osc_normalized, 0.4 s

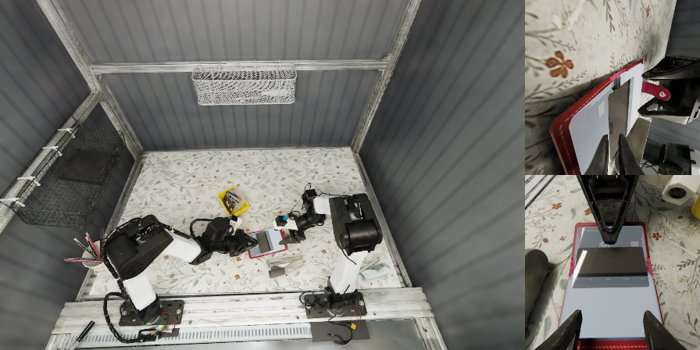R 246 -141 25, -15 78 -61, 98 19 0, 54. L 221 -38 22, 19 -84 -50, 11 -49 86, 11. Camera -137 -67 886, 63 -1 -78, -4 -100 -1

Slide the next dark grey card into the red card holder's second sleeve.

[0.002, 0.000, 0.000, 0.000, 0.000, 0.000, -0.15, 0.009, -0.034, 0.028, 0.032, 0.010, -0.005, 0.77]
